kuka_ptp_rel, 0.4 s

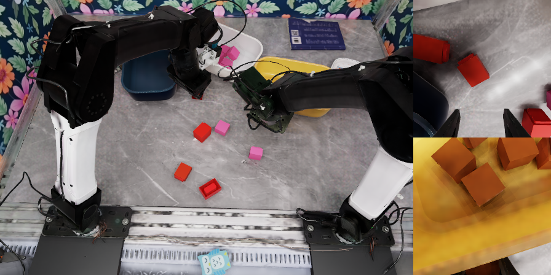R joints 41 103 54 -29 28 67, 303 -153 19, 43 -24 -87, -49 -87 0, 31. L joints -32 118 93 -57 -1 8, 359 76 67, 11 -6 -99, -65 -76 -3, 52. Camera -133 20 693, 48 2 -88, 3 -100 0

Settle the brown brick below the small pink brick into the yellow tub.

R: GRIP(19.1)
L: PTP_REL {A1 -0.12, A2 -0.14, A3 -0.29, A4 0.28, A5 -0.15, A6 -0.15}
L: GRIP(51.5)
